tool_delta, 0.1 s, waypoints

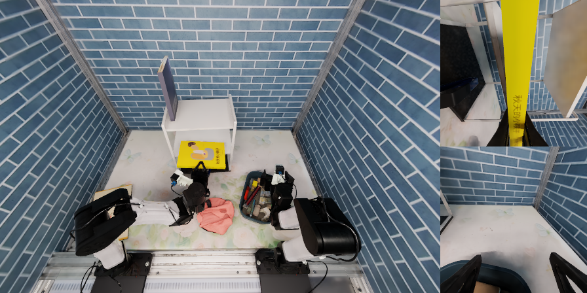R 274 688 408, 19 19 96, 98 -13 -17, 93. L -78 606 398, 1 4 100, 9 -100 3, 15. Camera 802, 1 77 64, 100 -1 0

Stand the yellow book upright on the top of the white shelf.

R500500500 L507517458498505500485
